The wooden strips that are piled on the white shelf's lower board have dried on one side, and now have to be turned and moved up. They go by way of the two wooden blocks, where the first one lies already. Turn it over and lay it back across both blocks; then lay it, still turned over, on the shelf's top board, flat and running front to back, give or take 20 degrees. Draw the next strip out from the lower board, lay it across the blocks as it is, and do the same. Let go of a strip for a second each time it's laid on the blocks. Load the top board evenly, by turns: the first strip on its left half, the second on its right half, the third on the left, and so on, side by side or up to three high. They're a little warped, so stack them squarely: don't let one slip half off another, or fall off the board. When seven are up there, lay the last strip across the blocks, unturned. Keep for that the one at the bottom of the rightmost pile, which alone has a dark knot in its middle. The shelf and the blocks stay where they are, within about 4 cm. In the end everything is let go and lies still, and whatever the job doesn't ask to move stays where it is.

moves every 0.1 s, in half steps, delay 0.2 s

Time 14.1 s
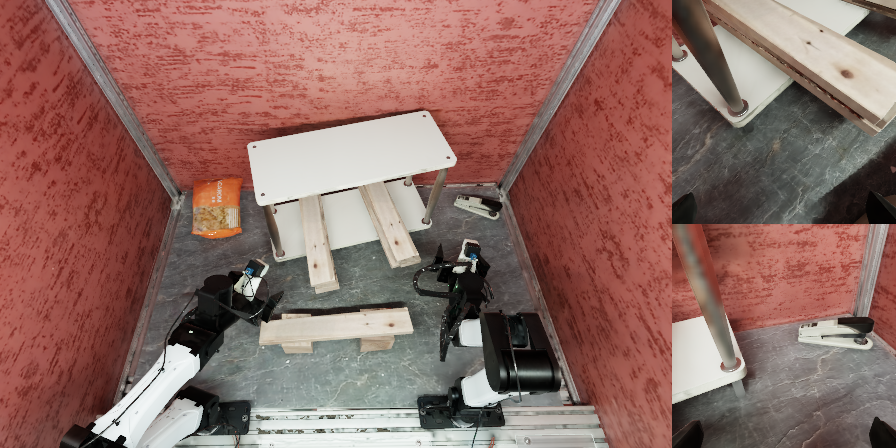C556 R581715376517516597598506482094 L454712348544555571583506445094

L565488470494538510500
L567490466492540510500
L557488474494532508500
L564488469492536508500
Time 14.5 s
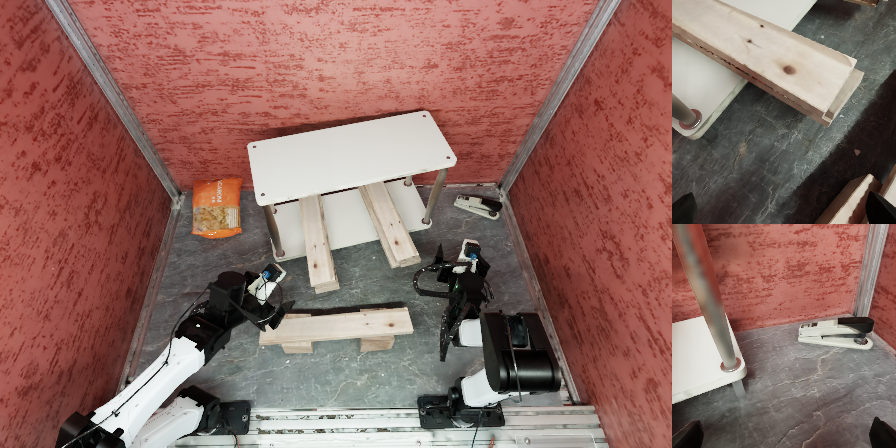C556 R581715376517516597598506482094 L463712344552561560571507430094

L567490466490540509500
L557490473492534508500
L564490467492538508500
L566492462492540508500
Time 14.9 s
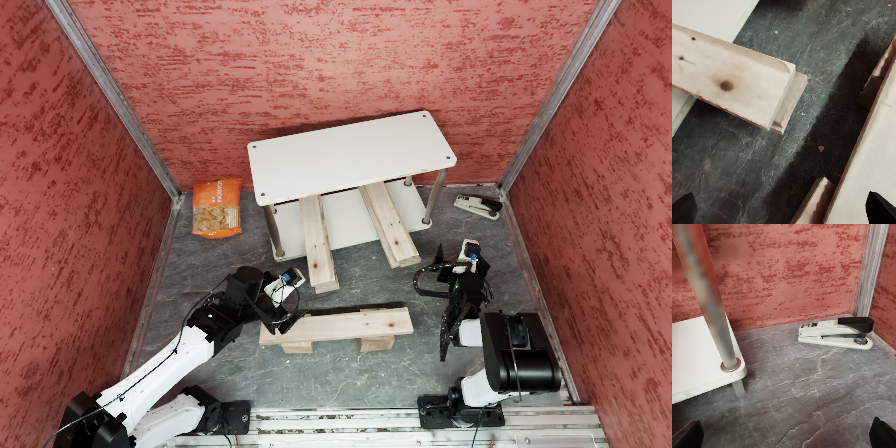C556 R581715376517516597598506482094 L475712339560567544555506417094

L556490471494534508500
L563492465492538508500
L563492463490538509500
L556492469491534506500
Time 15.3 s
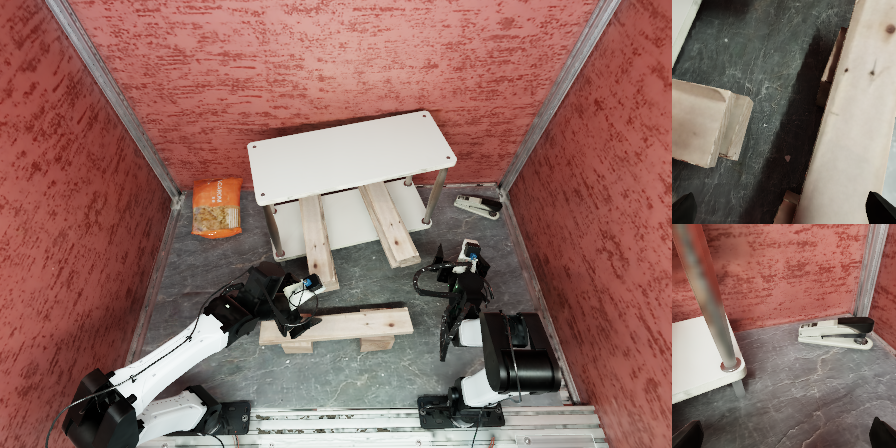C556 R581715376517516597598506482094 L485712334563572530539505408094

L551494468491534506500
L541496468491530506500
L542494472491528506500
L536494472493526504500
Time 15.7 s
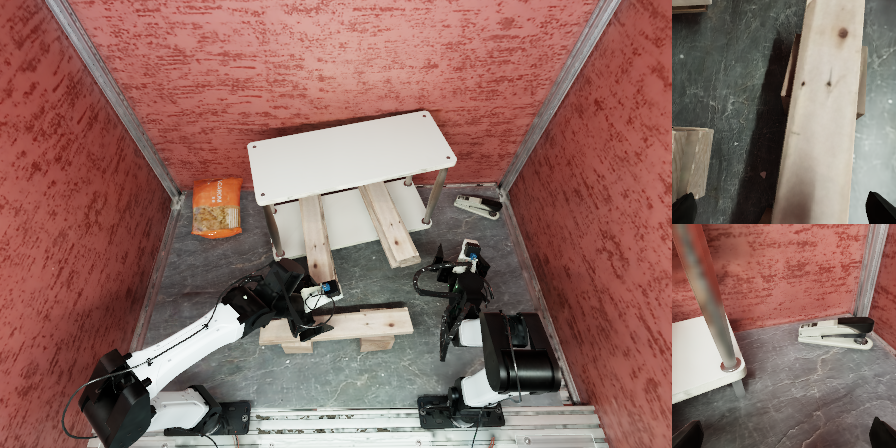C556 R581715376517516597598506482094 L493712331563576517524502403094

L523494477494518502500
L514502482494514502500
L509506487496510501500
L511510489496508501500
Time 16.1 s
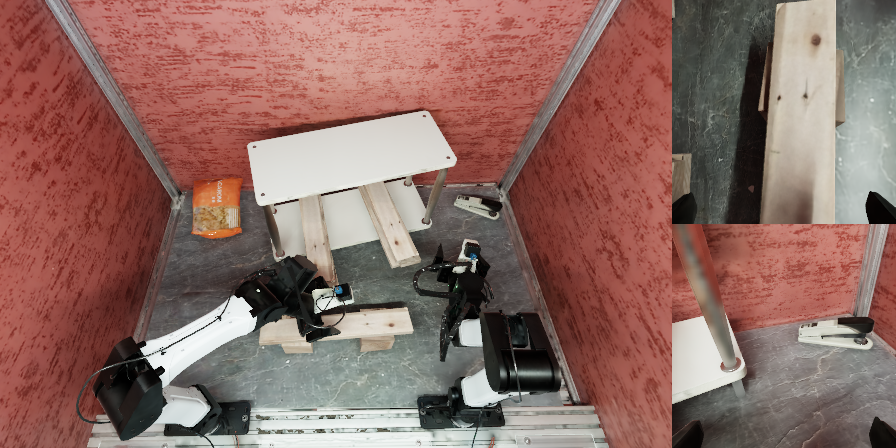C556 R581715376517516597598506482094 L497713328563577510516500401094

L512508491498508499500
L512510491498508499500
L511512493498508499500
L510510491498506499500
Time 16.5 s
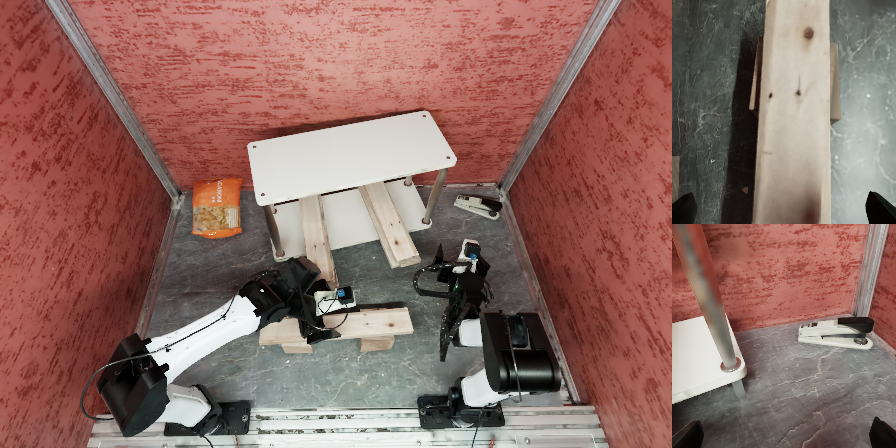C556 R581715376517516597598506482094 L498715328562578508514499401094

L508506492497506497500
L506502492497506497500
L504504493497504497500
L504504491
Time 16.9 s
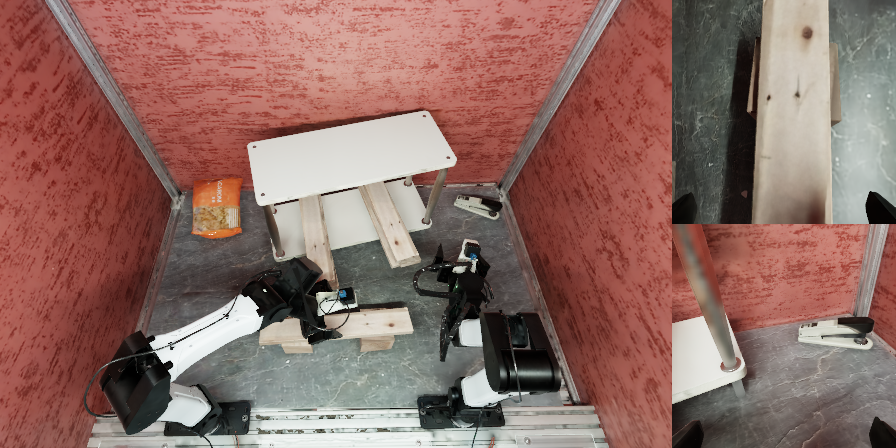C556 R581715376517516597598506482094 L499716328562578507513499401094

L504506491
L502504493
L501502496
hold
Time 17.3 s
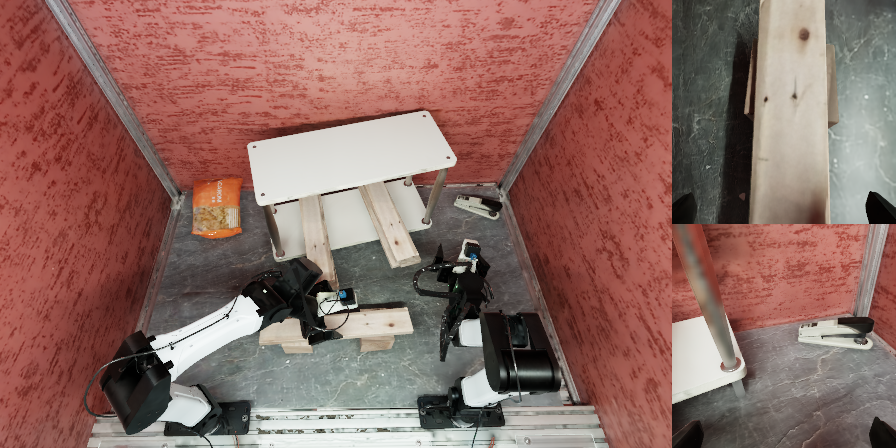C556 R581715376517516597598506482094 L499716327563578507512499401094

hold
hold
hold
hold
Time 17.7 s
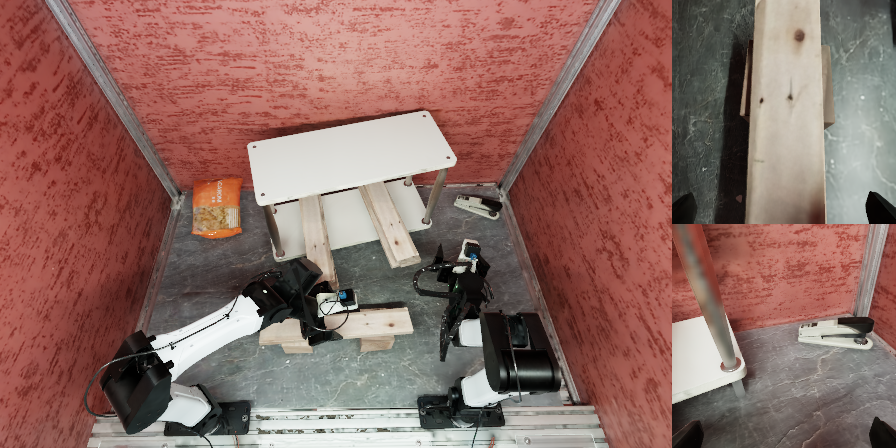C556 R581715376517516597598506482094 L499716326563577505511498401094

L510512499501502510500
L520522499498502517500
L531544500499502527500
L535554505502498532500
L519538509505494526500
L503538512505492517500
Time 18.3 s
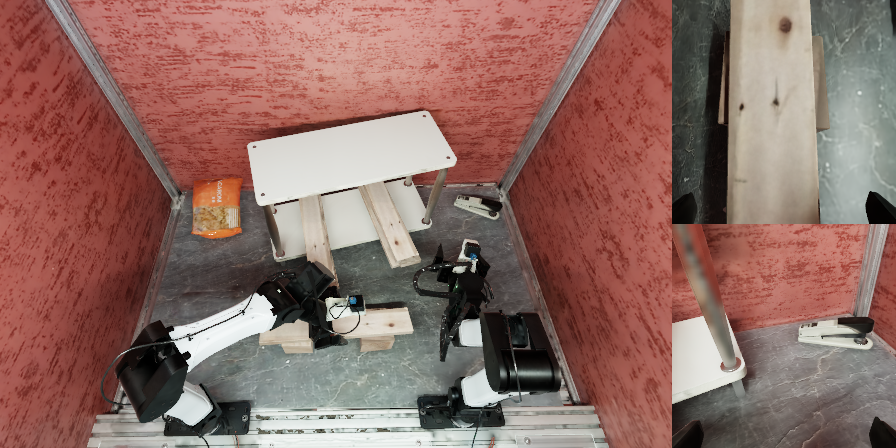C556 R581715376517516597598506482094 L504724324555583500506496400094

L494532516504490509500
L494524518504490507500
L493520514503492505500
R495498497497496505500 L493508512503492505500
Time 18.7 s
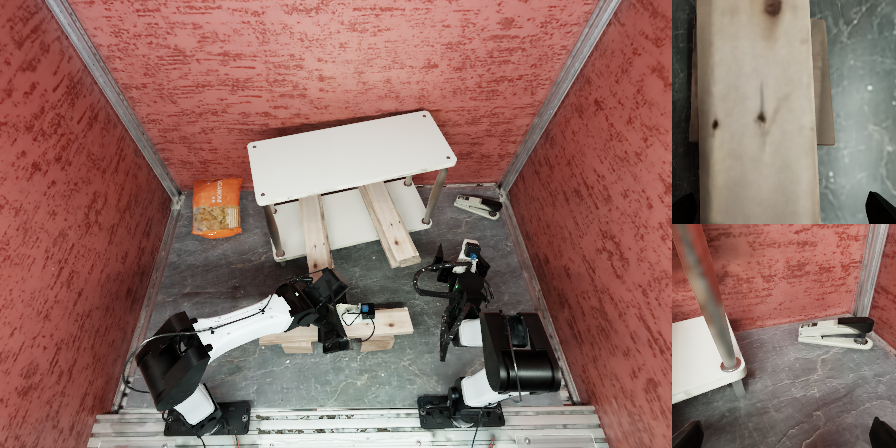C556 R581715376517516597598506482094 L506730324550586500506497400094

R488496493494492510500 L495502512503494503500
R476490488491486519500 L495500512503494503500
R467482484489480528500 L494500510503494503500
R461486479484474533500 L494500510503494503460
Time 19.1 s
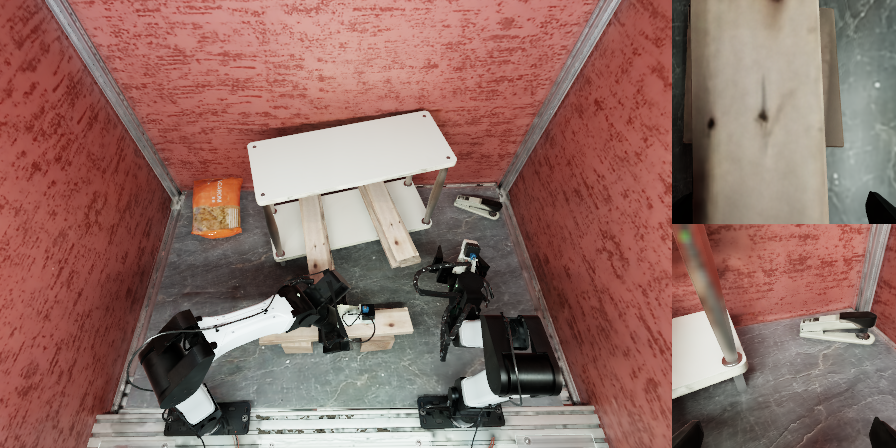C556 R580715375514519597598508484094 L506731324550587501506497400094

R458492480479472537500 L496500507502494501460
R454496481475470538500 L497474505501496502473
R449496480473468540500 L498450501500500500484
R448496476473468540500 L492426502514506496484
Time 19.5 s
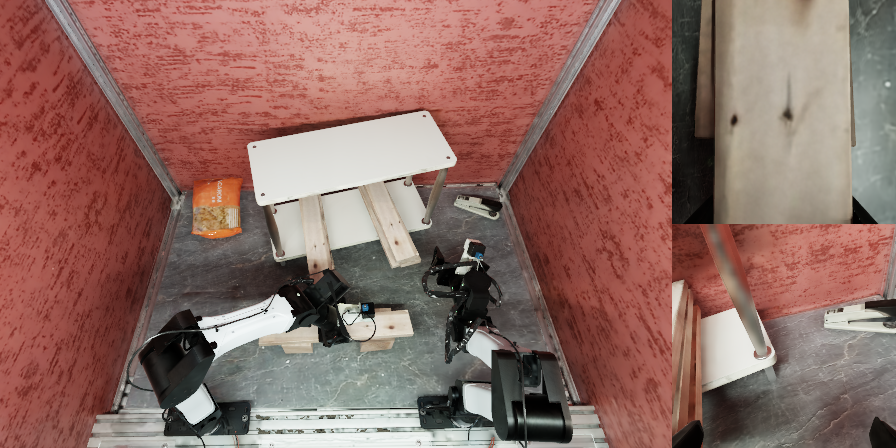C556 R575711372500526597597522494094 L506731325549587503509499400064

R445494473473468540500 L491406506528512488484
R442492470473468540500 L492398510542518480490
R442486468475468540500 L493400512551524474490
R439482464476468542500 L490418511554526475490
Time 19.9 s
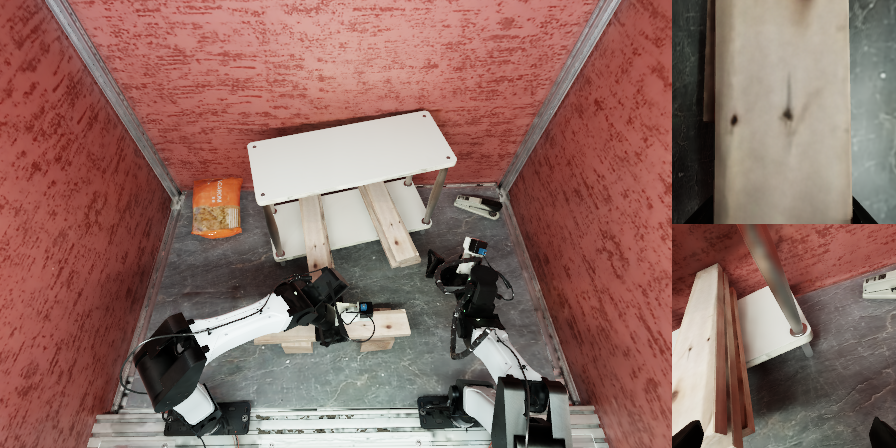C556 R569711369484535592593537503094 L503726325547588506508503400064

R438480463476468542500 L495428514556526477490
R435478459478468541500 L501422520559526474490
R433476458478468541500 L504414524563528471490
R432474456480468541500 L505410528564528469490
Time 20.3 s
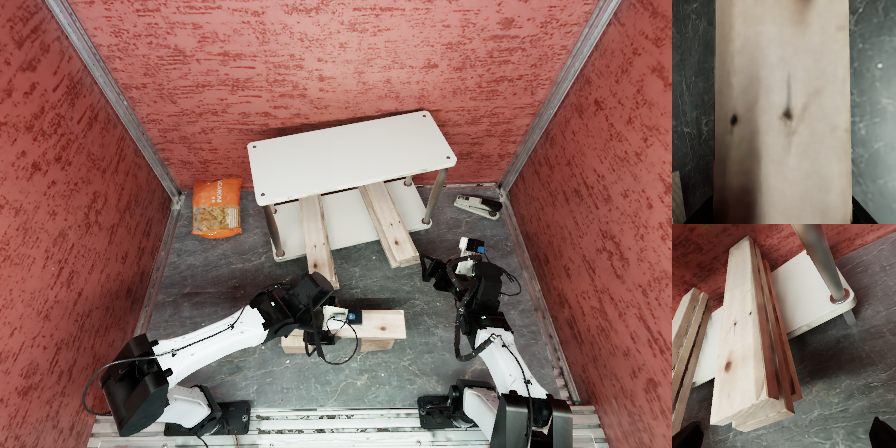C556 R561709364462540583582556510094 L499718324555582518496524403064

R430470454480468541500 L505410528566528466490
R427466451480466541500 L507412527566528466490
R425464450480466541500 L509412525566528466490
R420462447480466541500 L512408524567530464490
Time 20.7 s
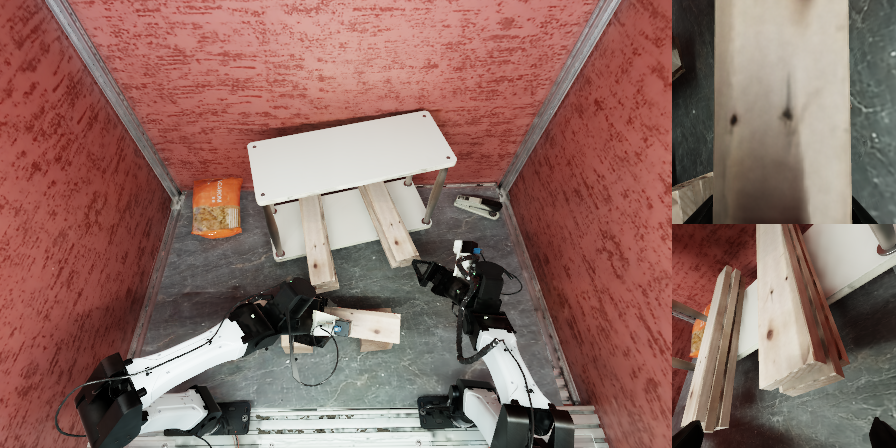C556 R553708358445540573569572512094 L495714326564572528488546412064

R417464443480466541500 L514406521569532463490
R418462441480466541500 L513404519569532463490
R418466439480466541500 L515402517570532461490
R419470437478468541500 L514400515572534460490
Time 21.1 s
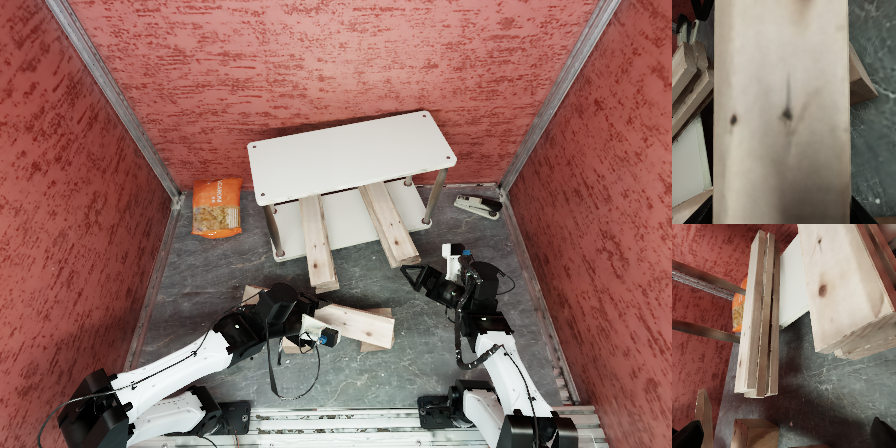C556 R541704351428535560553584514094 L492712328572560535483565426064

R418474433480468541500 L511400511572534460490
R418472433480470541500 L511398510574536460490
R419468435482470540500 L510394508576536459490
R445468457487478530500 L515398502565530464490
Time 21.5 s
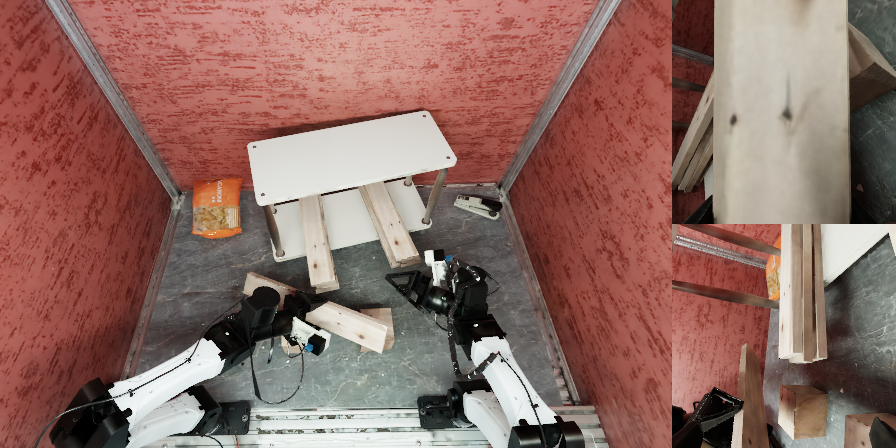C556 R531702343416528547537593510094 L491710329580547537482578440064

R450466461489480530500 L516400500566530466490
R453468463491482529500 L514406498564528467490
R449476458490480525500 L508416500558526470490
R457478464492484523500 L505422497555524473490
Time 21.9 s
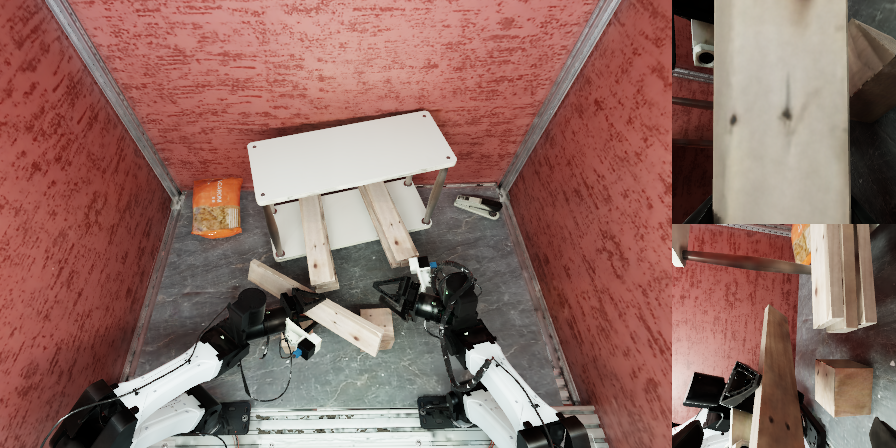C556 R520699336408517534519598504094 L490706331588529536486591461064

R466474472495488522500 L507420494553522474490
R471478477497490519500 L507422494551520474490
R475480482498492515500 L506428492546518478490
R480480487499494513500 L505430495542516480490
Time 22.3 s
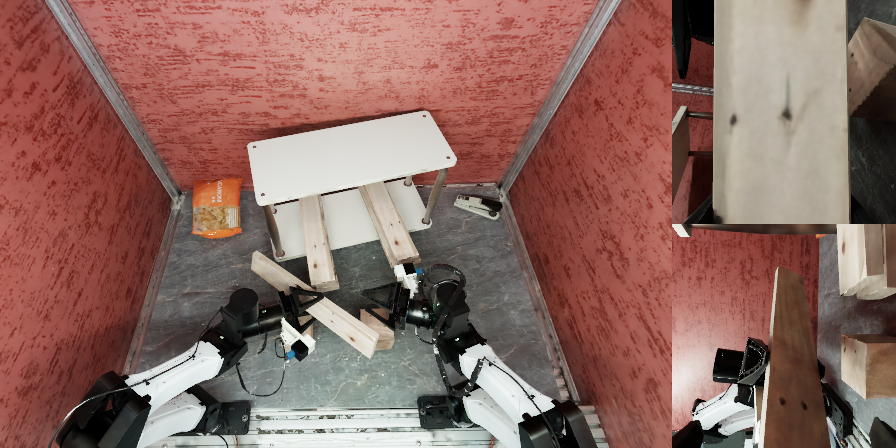C556 R514698331404510526511599500094 L489704331592521534489595472064

R487482491503498510500 L504432493539514482490
R489488490503498510500 L502438493537514482490
R487490491500498508500 L502444493535512484490
R485492490500496508500 L500448494535512484490
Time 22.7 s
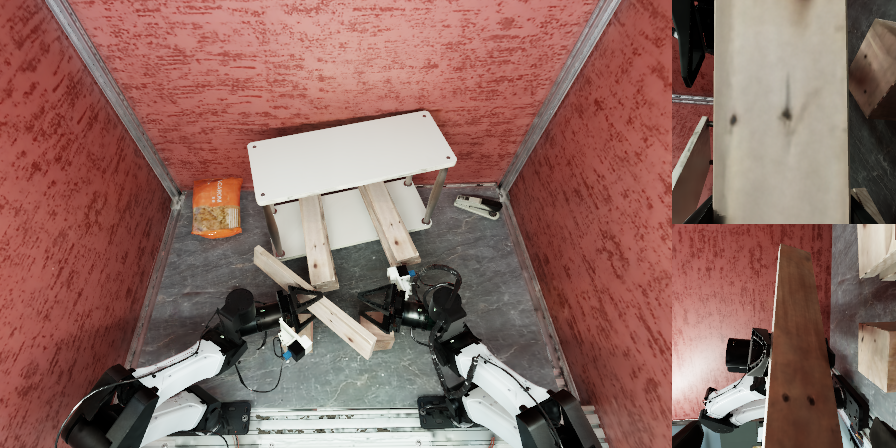C556 R511696328403505522505600498094 L489702331594513531492598481064

R487490489500496508500 L500446494533512485490
R492492494502498506500 L502448493531510486490
R497492495 L502448493527508487490
R499494498 L504450493526508489490
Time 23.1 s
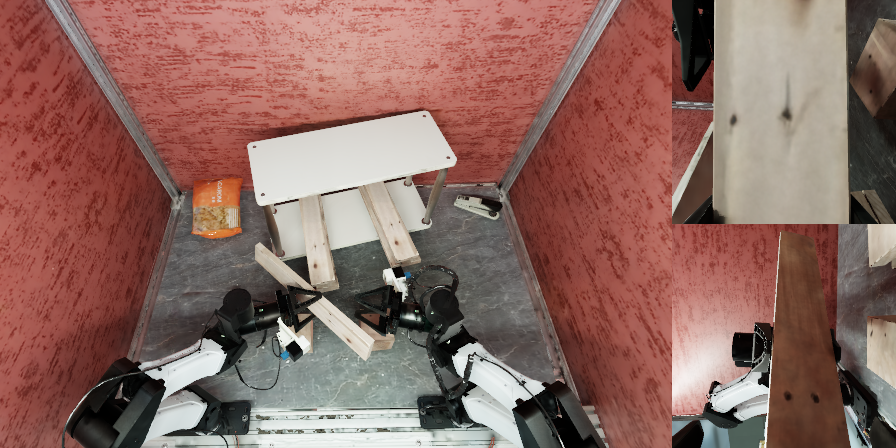C556 R509696327402503519502600496094 L489701332595510529494599486064

R499496498 L502454493524506489490
R499496496 L502454493524506489490
R499496496 L501458496522504490490
R499498498 L501464498516502492490
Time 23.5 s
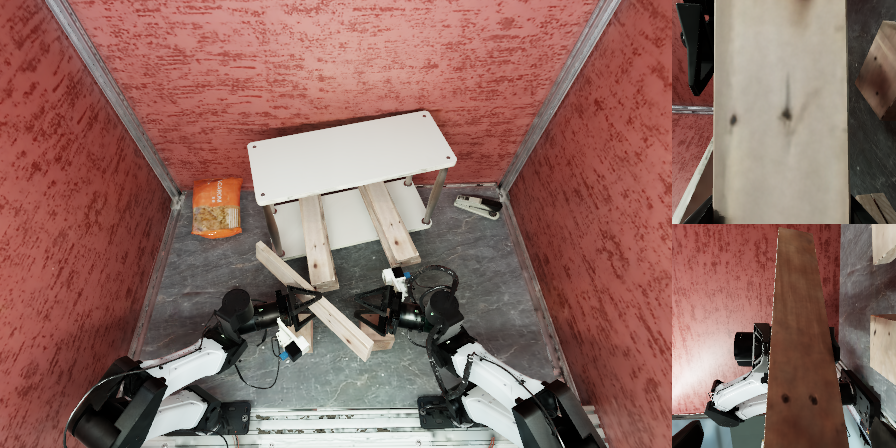C556 R509695327402502520502600496094 L489700331596507527495599490064

R499496498 L500474500513500494490
L500482500507500496490
L500488500
L501492502
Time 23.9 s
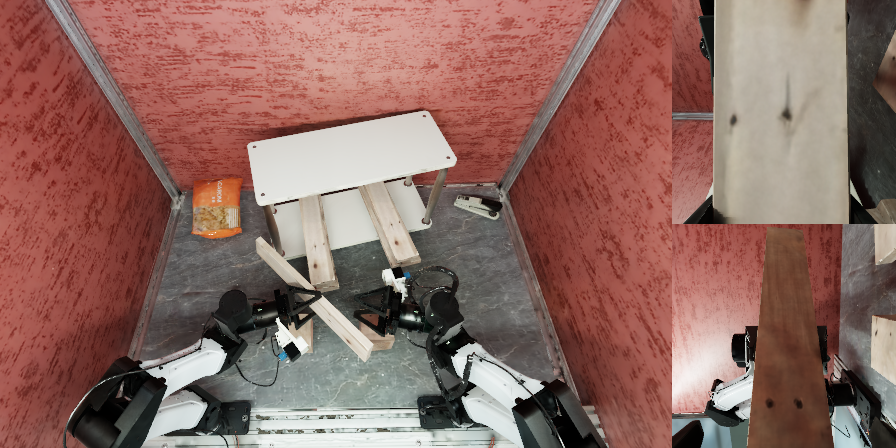C556 R508695327402502520501600497094 L489696331596503526498600497064

L499496502
hold
hold
hold
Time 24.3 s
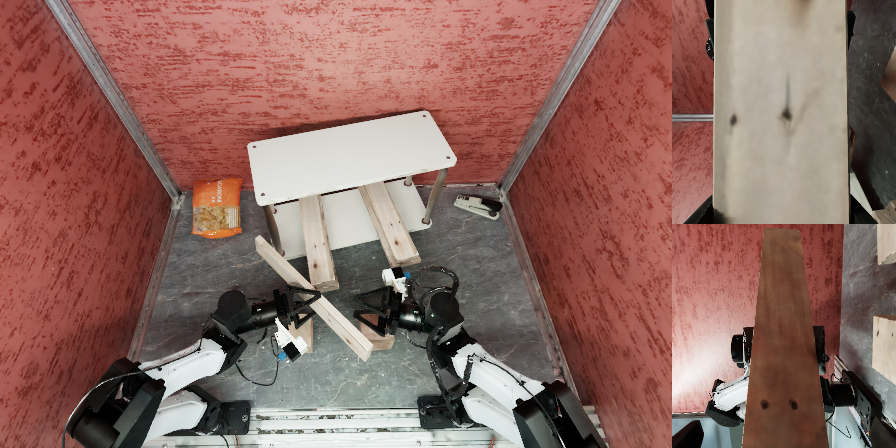C556 R508695326402502520501600497094 L489695330597501526499600498064

hold
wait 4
R480500480502500501500
R458496459
R445496455
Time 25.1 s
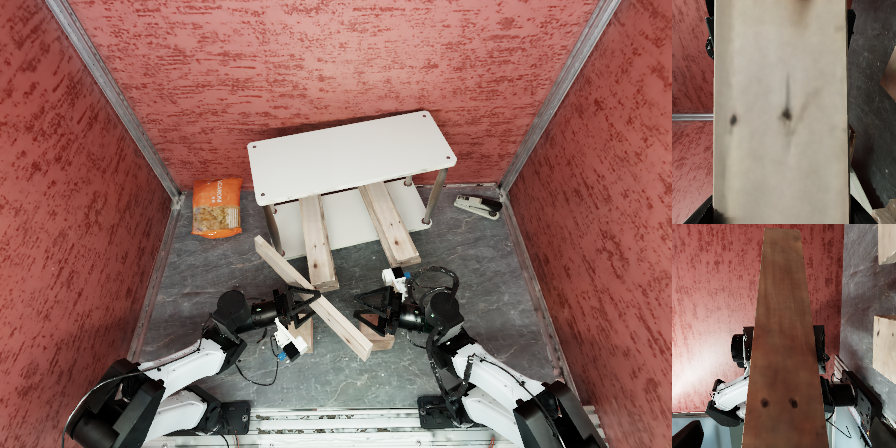C556 R508695326402501520501600497094 L489695331596502526499600498064

R442494470502508501500
R465504499499514498500
R484504517499514498500
R498498525502512499500
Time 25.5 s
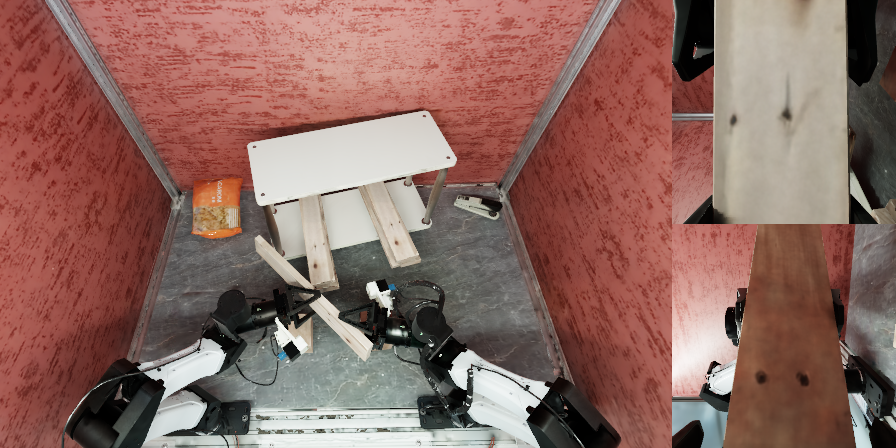C556 R498695315401501513500600499094 L489695331596502526499600497064

R501496520502508499500
R500494516502506499500
R500494515
R499494513
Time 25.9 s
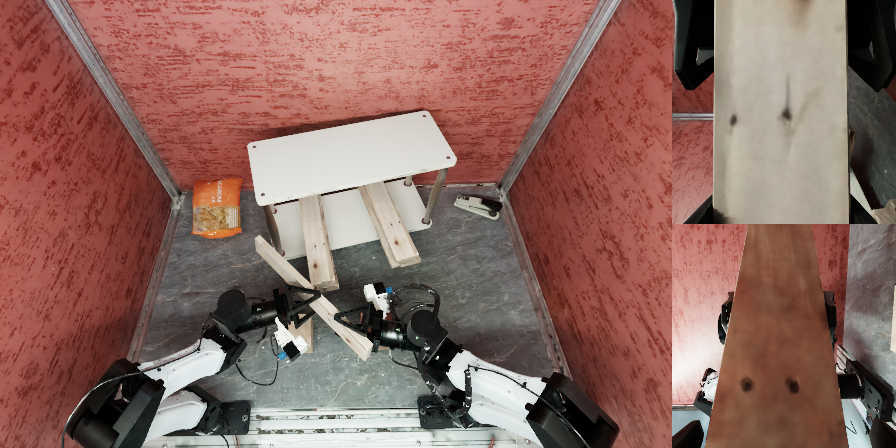C556 R498695316402501517501600498094 L489695331596502526499600497064

R498494509
R497494505502500499460
R498496501500500500460
R500500500500500500472
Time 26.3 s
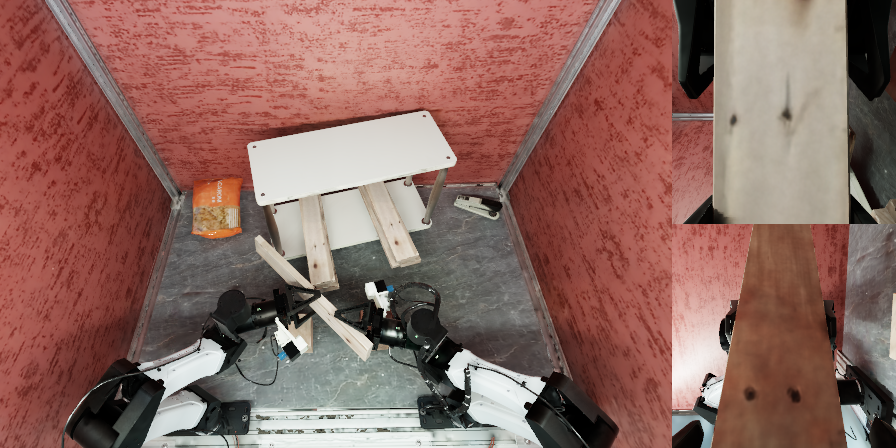C556 R498695318402501519501600499084 L489695331596502526499600497064

R500500500500500500482
R499500498500500500482
R499500498500500500482
L502502499500500500530
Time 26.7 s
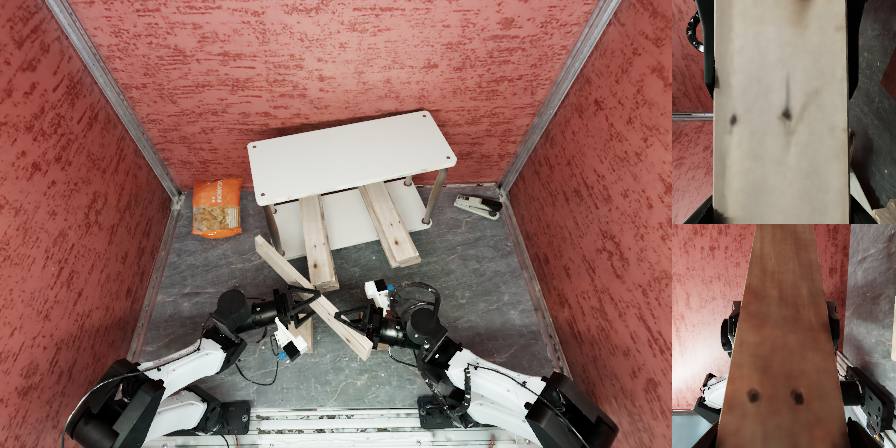C556 R498694318402501519501600499066 L489695331596502526499600497064

L502502499500500500530
L502504499500500500522
R499486498505500505490 L499510498
R500486500505500505490 L499510498
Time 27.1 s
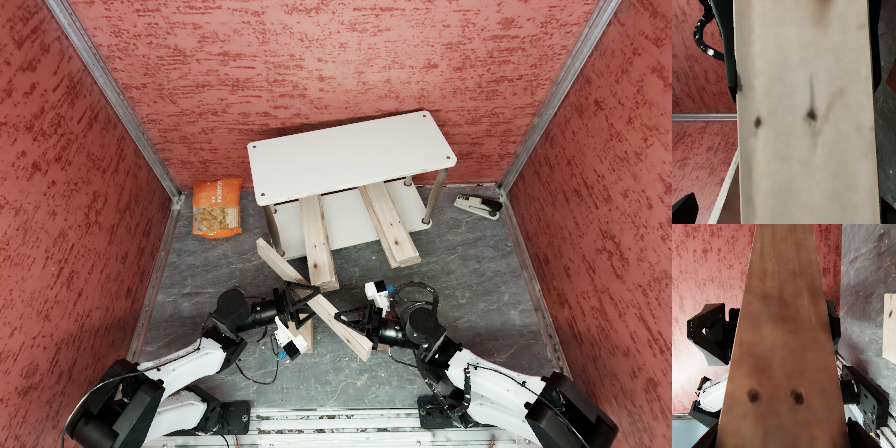C556 R498696318402504520503600497066 L489694331597501526500600498093

R500486500505500505490 L499510498
R500486500505500505490 L481510492
R500486500505500505490 L463510485
R500488500503500505490 L438510475
R500488500 L424510464495502503500
R500494500 L434516464491504504500
R504502501508496498490 L451514457475506507500
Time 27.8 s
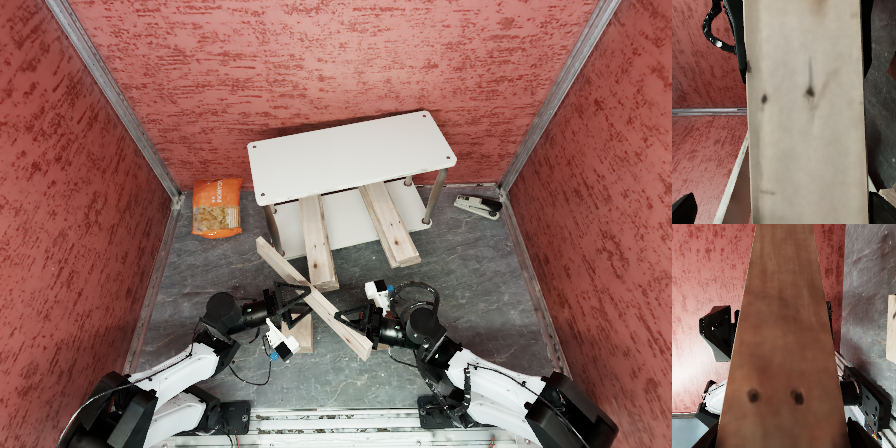C556 R498695318402502520501600499066 L481692330595498530502600502093

R508506500515494496490 L464522451453506510500
R515510500531488492490 L477522452437502513500
R520516497543482489490 L490520461427500513500
R521522494550478487490 L498522469421498513500
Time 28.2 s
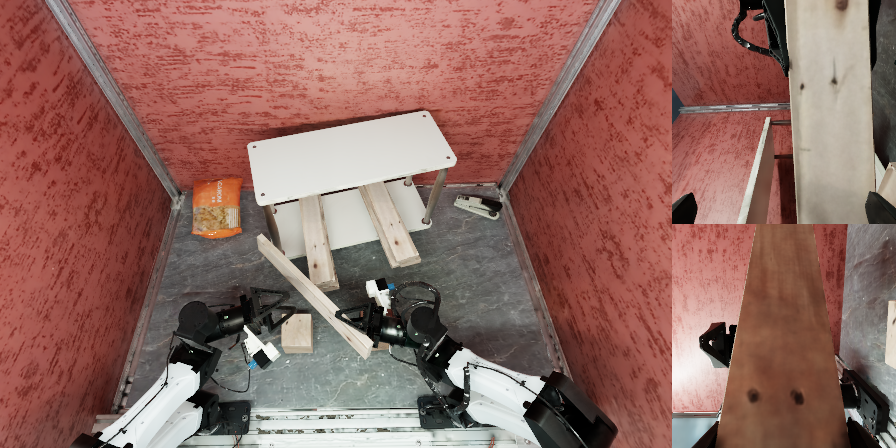C556 R499696320402502520503600503066 L473684323595497530502600503093

R522522488557474487490 L500532475415494514500
R520522482559470487490 L499532473415492514500
R522518480560468486490 L497526474419490513500
R522518480560468486490 L494526477421490515500
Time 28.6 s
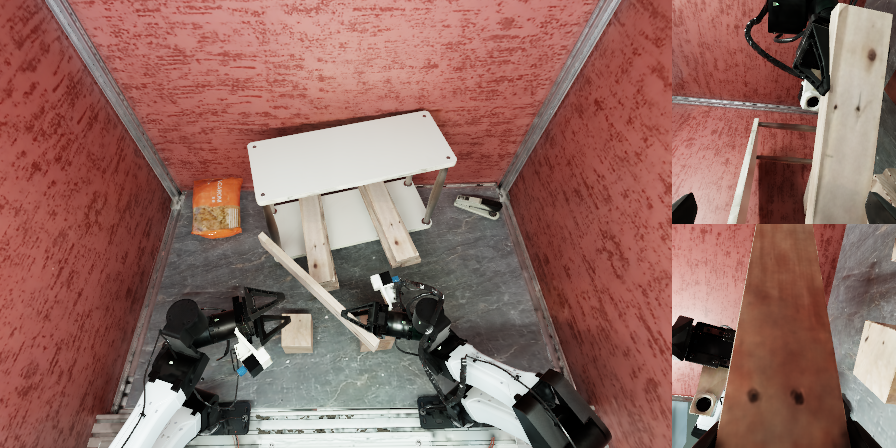C556 R503700323401506515510596525066 L473678319595506530500598480093

R520520482560468484490 L494528477423488514500
R521522484556468483490 L492530479425488514500
R519522487556468483490 L495536481425490514500
R521526486554468484490 L493542487425490514500
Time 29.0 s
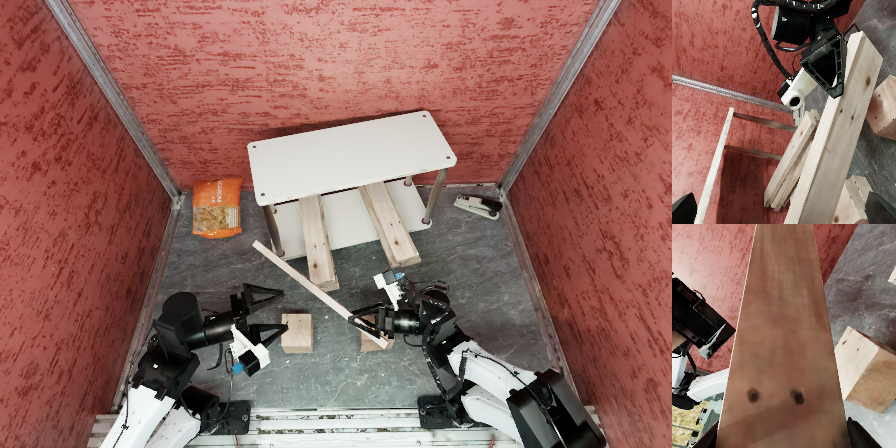C556 R506702323401510509513586550066 L473675316594516531498591459093

R523532484551468482490 L495544489425490514500
R524534481547468481490 L494546491429490513500
R525536479545468482490 L494546491431492512500
R524536475541466483490 L493550496433492512500
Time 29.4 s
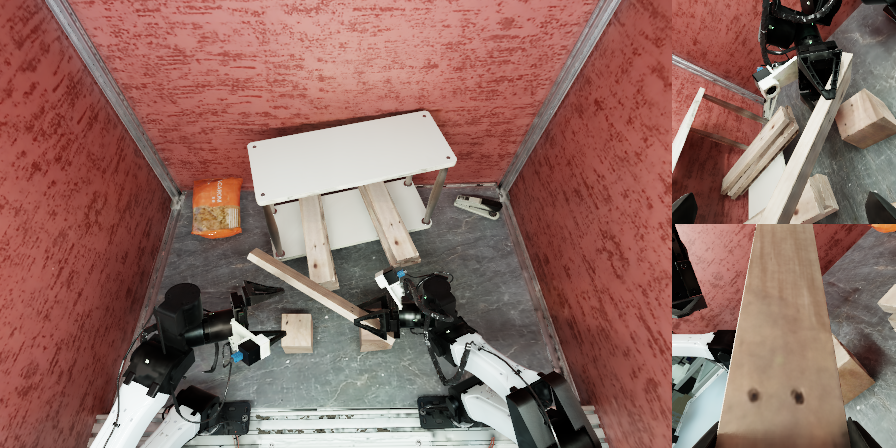C556 R510704325402518504515562577066 L472675316591528529498575433093

R528538472539466483490 L493552498433492512500
R527536468537464484490 L492554500435492511500
R528532464536464486490 L492554502435492511500
R527528460534464489490 L492556502436494509500
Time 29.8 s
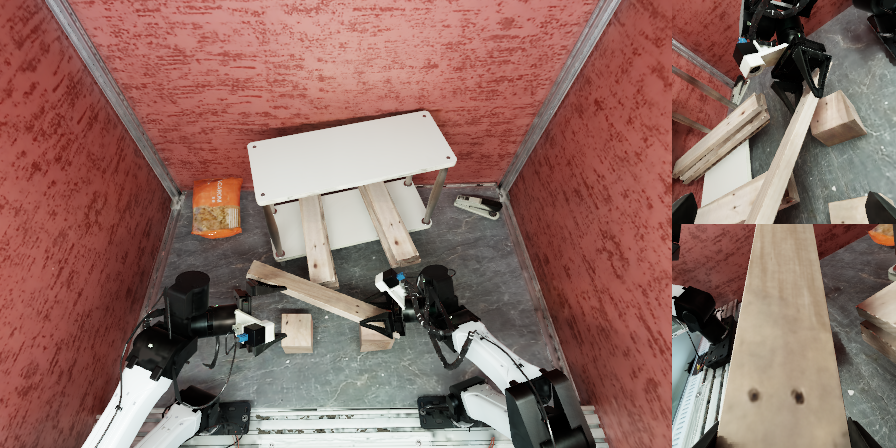C556 R514708328404528503514538591066 L472679318589538525498558419093

R527528460530466490490 L492556502436494507500
R525532462528470488490 L492554502438496506500
R524538467523472486490 L496548499439496504500
R518552466509478481490 L497554497438496502500
